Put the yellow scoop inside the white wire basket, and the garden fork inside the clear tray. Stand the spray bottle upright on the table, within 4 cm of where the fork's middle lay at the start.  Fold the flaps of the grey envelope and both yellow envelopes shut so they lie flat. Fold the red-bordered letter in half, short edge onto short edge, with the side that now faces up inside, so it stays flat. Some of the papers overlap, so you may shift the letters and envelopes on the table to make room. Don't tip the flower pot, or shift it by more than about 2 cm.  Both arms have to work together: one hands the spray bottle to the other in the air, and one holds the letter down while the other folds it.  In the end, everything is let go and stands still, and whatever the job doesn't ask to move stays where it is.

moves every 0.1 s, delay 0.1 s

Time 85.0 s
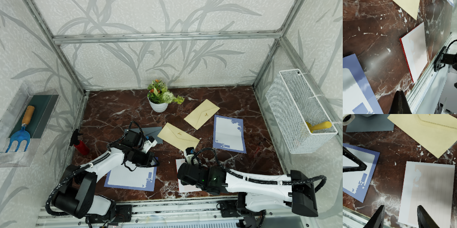C556 R513718315465580548594527523045 L483730326574567493564427477000

R515488513514505498500
R514487512513505498500
R512485512513505498500
R511487511512504498500
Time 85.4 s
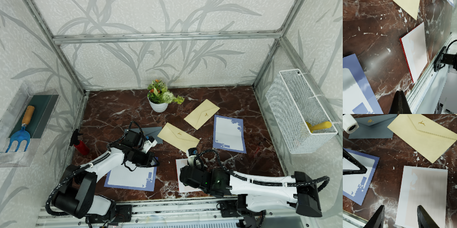C556 R515715316465576555594525524045 L483730326574567493564427478000

R510490511510504498500
R509492511509504498500
R509494510508504498500
R508495510507503498500
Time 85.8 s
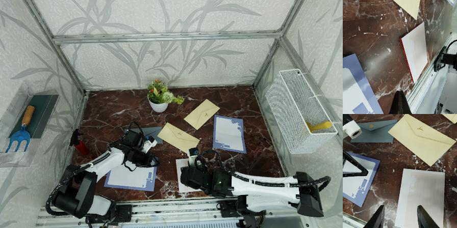C556 R515714317465574557594525524045 L483730326574567493565427478000

R508495509507503498500
R507495508506503498500
R505495507505503499500
R503497505503502499500
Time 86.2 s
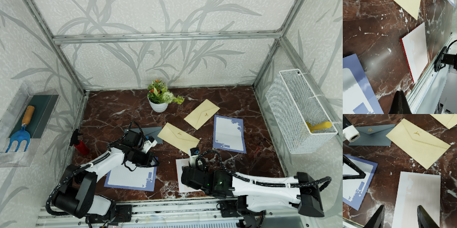C556 R517713318467572561594523524045 L482730326573567493565427478000

R501498503
hold
hold
hold
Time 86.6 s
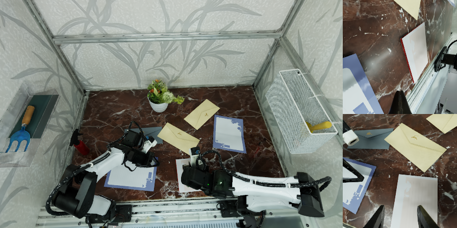C556 R517713319469571563595521523045 L482730326573568493565427478000

hold
L500500500500500500540
L500500500500500499540
L500500500500500499530
L500500500500500500506
hold
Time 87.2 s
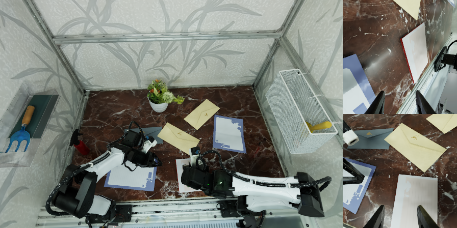C556 R517713319469571563595521523045 L483730326574567493565427477043

hold
hold
hold
hold
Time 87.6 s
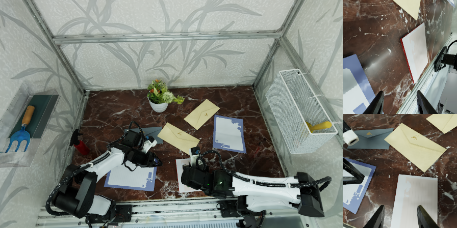C556 R517713319469571563595521523045 L483730326574567493565427477044

hold
hold
hold
hold
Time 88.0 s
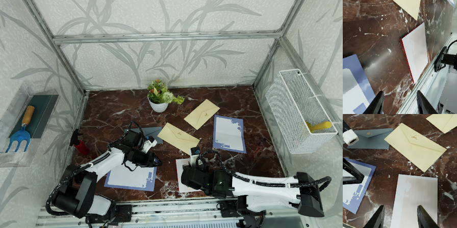C556 R517713319469571563595521523045 L483730326574567493565427477044

hold
hold
hold
hold
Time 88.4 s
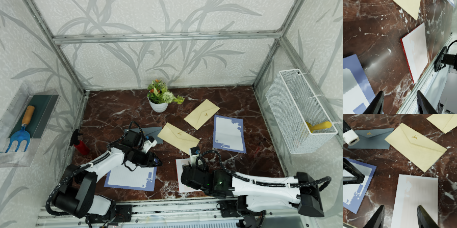C556 R517712319468571563595521523045 L483730326574567493565427477044

done
